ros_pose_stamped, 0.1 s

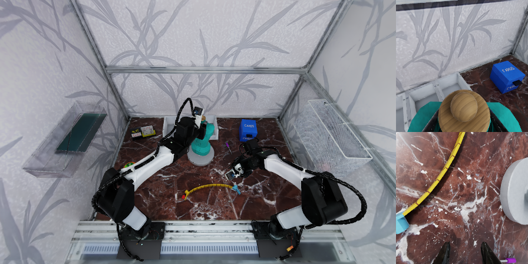R 271 -134 86, 15 49 -86, 77 48 42, 32. L 423 33 301, 86 -44 -27, -46 -89 0, 38. Camera -120 57 887, 63 -1 -77, 0 -100 1
right_pose: {position: {x: 0.2706, y: -0.1341, z: 0.0862}, orientation: {x: -0.434, y: -0.860, z: -0.264, w: 0.045}}
right_gripper: {position: 0.0317}
left_pose: {position: {x: 0.4232, y: 0.0332, z: 0.3009}, orientation: {x: 0.774, y: -0.188, z: 0.587, w: 0.142}}
left_gripper: {position: 0.0380}

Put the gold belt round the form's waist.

right_pose: {position: {x: 0.2415, y: -0.1493, z: 0.0889}, orientation: {x: -0.400, y: -0.902, z: -0.158, w: 0.026}}
right_gripper: {position: 0.0323}
left_pose: {position: {x: 0.4241, y: 0.0263, z: 0.3016}, orientation: {x: 0.786, y: -0.081, z: 0.610, w: 0.064}}
left_gripper: {position: 0.0337}
